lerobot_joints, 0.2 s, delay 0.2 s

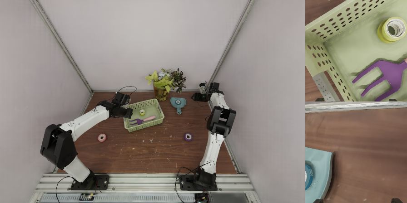R joints -19 141 122 -39 -29 -14, 593 -424 77, 60 31 -74, 15 -95 -28, 65. L joints -27 100 78 -40 -6 -11, 398 133 134, 47 -11 -87, -24 -97 -1, 62. Camera -53 -64 794, 65 2 -76, 0 -100 -2
{"right_j1.pos": -19.5, "right_j2.pos": 140.7, "right_j3.pos": 122.4, "right_j4.pos": -39.2, "right_j5.pos": -28.8, "right_j6.pos": -13.7, "right_grip.pos": 67, "left_j1.pos": -26.5, "left_j2.pos": 100.3, "left_j3.pos": 78.4, "left_j4.pos": -39.6, "left_j5.pos": -5.9, "left_j6.pos": -10.9, "left_grip.pos": 64}

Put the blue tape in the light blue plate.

{"right_j1.pos": -19.6, "right_j2.pos": 139.4, "right_j3.pos": 122.1, "right_j4.pos": -38.3, "right_j5.pos": -28.9, "right_j6.pos": -13.2, "right_grip.pos": 67, "left_j1.pos": -26.5, "left_j2.pos": 100.3, "left_j3.pos": 78.4, "left_j4.pos": -39.6, "left_j5.pos": -5.9, "left_j6.pos": -10.9, "left_grip.pos": 64}
